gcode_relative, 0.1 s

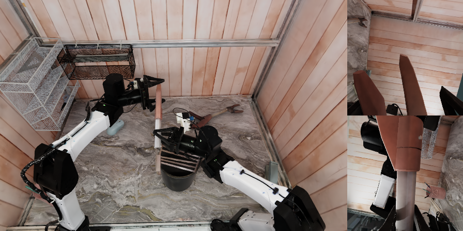R 265 -2 316, 35 94 6, 14 1 -99, 22. L 449 -15 350, 33 -94 -8, 17 -2 98, 90. Camera -120 -57 884, 64 -1 -77, -2 -100 -1

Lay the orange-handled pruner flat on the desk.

T1 G91 G1 X0.0 Y0.0 Z0.0 A0.0 B0.0 C0.0 S0.0
T2 G91 G1 X-2.1 Y-0.1 Z-0.3 A0.0 B0.0 C0.0 S92.6
